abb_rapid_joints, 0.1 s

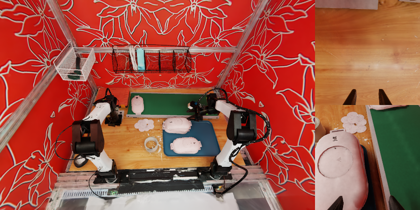R joints -3 104 71 -49 -53 -81, 354 -191 119, 14 79 -59, 99 -16 2, 58. L joints 2 95 68 -60 0 1, 303 311 81, 6 -1 -100, 2 -100 1, 31. Camera -150 61 856, 63 -4 -78, -3 -100 2
T_ROB_R: MoveAbsJ [-3.3,104.0,71.3,-49.4,-52.5,-81.1], vmax, fine, tool0;
T_ROB_R: g_MoveTo 58.2;
T_ROB_L: MoveAbsJ [1.6,95.3,68.3,-60.0,0.3,0.7], vmax, fine, tool0;
T_ROB_L: g_MoveTo 31.0;

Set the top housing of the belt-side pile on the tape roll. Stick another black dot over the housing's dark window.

T_ROB_R: MoveAbsJ [-5.2,105.4,74.0,-59.6,-56.9,-91.1], vmax, fine, tool0;
T_ROB_R: g_MoveTo 58.1;
T_ROB_L: MoveAbsJ [1.8,100.9,72.4,-56.0,0.1,1.9], vmax, fine, tool0;
T_ROB_L: g_MoveTo 30.0;
